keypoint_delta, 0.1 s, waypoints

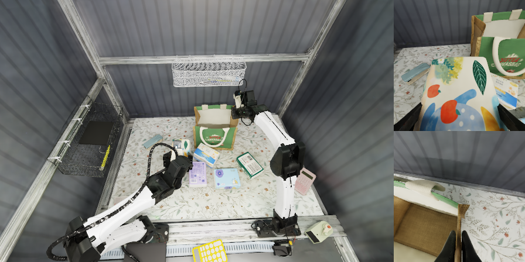R 219 678 684, -16 70 69, 98 1 22, 6. L -90 657 389, 1 41 91, 100 4 -3, 78. Camera 903, -1 78 62, 100 1 0

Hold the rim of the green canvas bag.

R500499501505502499495502497 L520454540469499498552507499
